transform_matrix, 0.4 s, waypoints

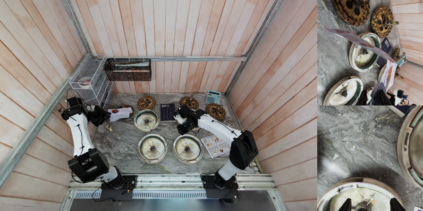R 290 -102 122, 20 16 -97, 54 -84 -2, 45. L 318 359 270, 56 -45 -69, 56 -42 72, 12. Camera -138 49 907, 64 1 -77, 0 -100 -2
right matrix: 0.814 0.545 0.201 0.290 0.522 -0.838 0.156 -0.102 0.253 -0.022 -0.967 0.122; gripper: 0.045
left matrix: 0.610 0.556 0.564 0.318 0.792 -0.416 -0.447 0.359 -0.014 0.720 -0.694 0.270; gripper: 0.012

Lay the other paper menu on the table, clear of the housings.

right matrix: 0.791 0.576 0.207 0.284 0.547 -0.817 0.184 -0.086 0.275 -0.032 -0.961 0.122; gripper: 0.046
left matrix: 0.626 0.532 0.571 0.300 0.780 -0.414 -0.470 0.378 -0.013 0.739 -0.674 0.242; gripper: 0.000
